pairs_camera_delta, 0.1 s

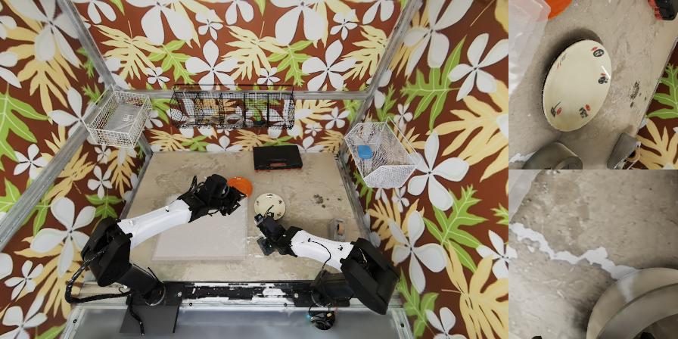R 53 304 867, -23 32 92, 83 -44 36, 54. L -56 128 849, 61 8 79, 54 -77 -34, 46. Camera 906, 0 -63 -78

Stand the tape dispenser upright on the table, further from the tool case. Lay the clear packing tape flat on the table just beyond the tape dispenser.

R: position x=+0 y=+0 z=+0 rotation rx=+0.0 ry=-0.1 rz=-0.2 grip=-4 | L: position x=+0 y=+0 z=+0 grip=+1
